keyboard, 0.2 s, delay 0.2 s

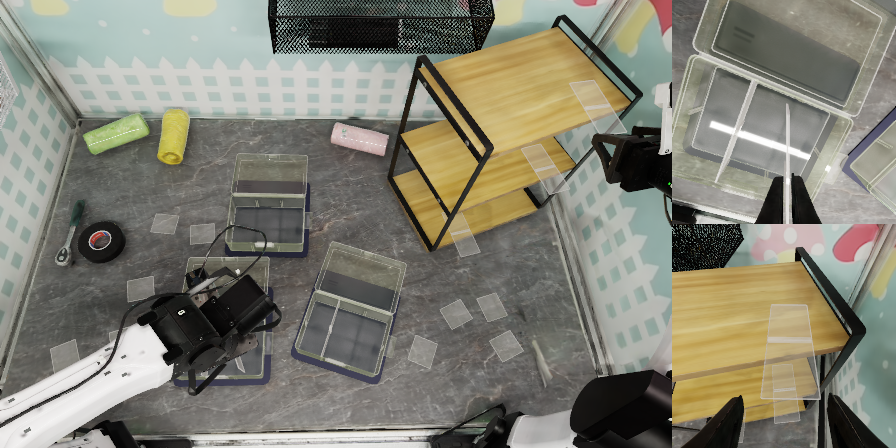R 445 506 427, -20 43 88, 98 0 22, 61. L -148 762 186, -2 97 25, 91 -9 41, 7. Camera 863, 4 88 47, 100 -4 0

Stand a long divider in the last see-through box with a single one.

R> a1 f1 w3 L> f4 x7
